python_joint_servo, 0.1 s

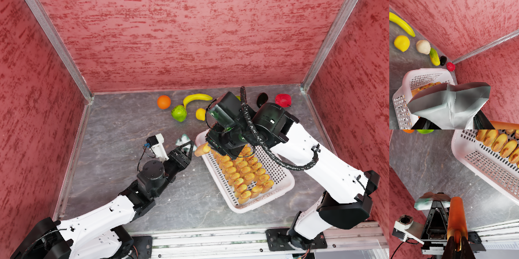R joints 52 93 111 -79 0 89, 231 -16 302, 32 38 -87, -52 -69 -50, 5. L joints -46 63 24 33 -12 -63, 276 62 221, 82 -57 -10, -21 -44 87, 41. Camera -107 44 890, 56 -1 -83, -5 -100 -2
right.servo_j([0.905, 1.620, 1.942, -1.371, 0.007, 1.554])
right.gripper.move(0.005)
left.servo_j([-0.806, 1.097, 0.419, 0.584, -0.203, -1.098])
left.gripper.move(0.041)

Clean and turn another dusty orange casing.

right.servo_j([0.906, 1.709, 2.199, -1.355, 0.010, 1.556])
right.gripper.move(0.000)
left.servo_j([-0.806, 1.095, 0.414, 0.601, -0.209, -1.095])
left.gripper.move(0.030)
